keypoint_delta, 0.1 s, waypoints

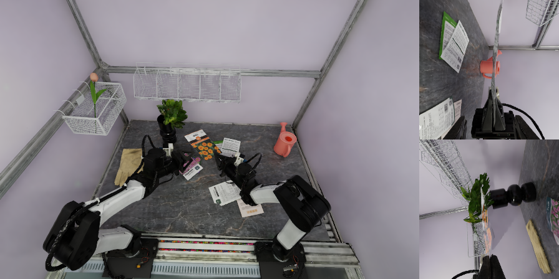R 46 686 485, -61 1 79, -17 98 -14, 2. L -71 661 458, 74 27 62, 26 -96 11, 45. Camera 867, 2 76 65, 100 -2 0

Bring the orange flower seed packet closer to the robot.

R500502499498507500499498501 L500499501500501498504493500
